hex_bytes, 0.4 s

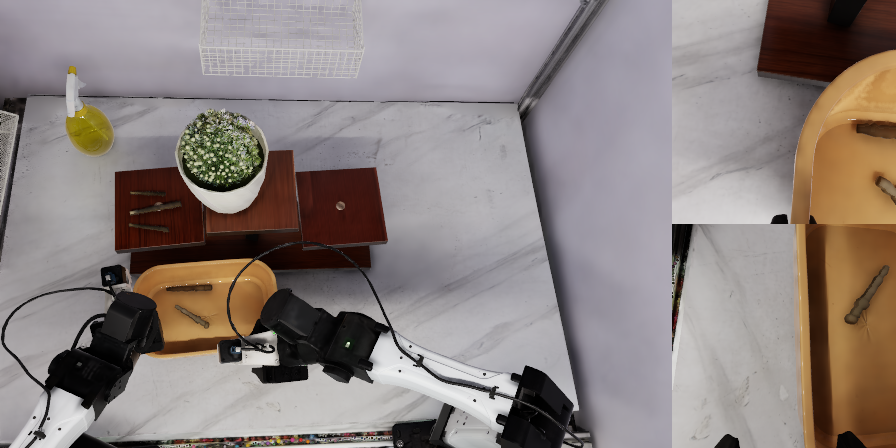R -28 995 180, -58 81 4, -11 -13 98, 45. L -234 1032 243, -5 83 56, 98 -8 20, 6. Camera 1145, 9 92 38, 99 -10 0

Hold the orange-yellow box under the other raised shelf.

8068028C480480680281B8038058027F380C7EFFEA
